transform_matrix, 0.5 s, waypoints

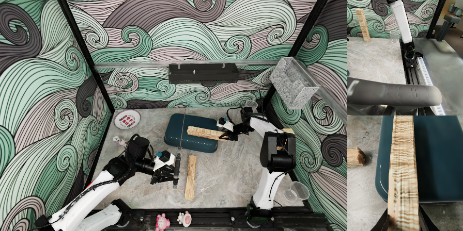R 408 -219 107, 16 69 -71, 97 -24 -1, 35. L 108 48 265, -17 -93 -32, -98 13 14, 27. Camera -141 35 897, 67 3 -74, 1 -100 -3
right matrix: 0.180 0.971 0.160 0.408 0.687 -0.241 0.686 -0.219 0.704 -0.013 -0.710 0.107; gripper: 0.035
left matrix: 0.085 -0.981 -0.172 0.108 -0.343 0.134 -0.930 0.048 0.936 0.138 -0.325 0.265; gripper: 0.027

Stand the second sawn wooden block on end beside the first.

right matrix: 0.139 0.966 0.220 0.419 0.589 -0.259 0.765 -0.166 0.796 0.023 -0.605 0.158; gripper: 0.000
left matrix: 0.085 -0.981 -0.173 0.108 -0.342 0.134 -0.930 0.048 0.936 0.138 -0.324 0.266; gripper: 0.000
